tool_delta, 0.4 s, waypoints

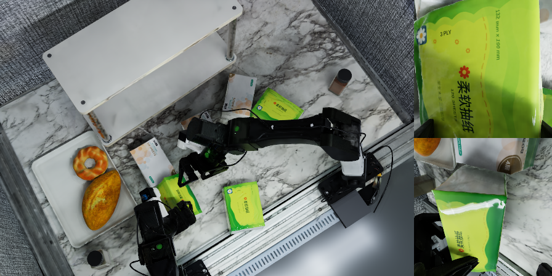R -43 1338 291, -51 73 -46, 65 68 36, 90. L -88 1385 205, 24 81 54, 78 -49 39, 84. Camera 1465, 0 96 29, 100 0 0

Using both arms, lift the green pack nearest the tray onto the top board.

R502493514500497502500 L498499500501499499499
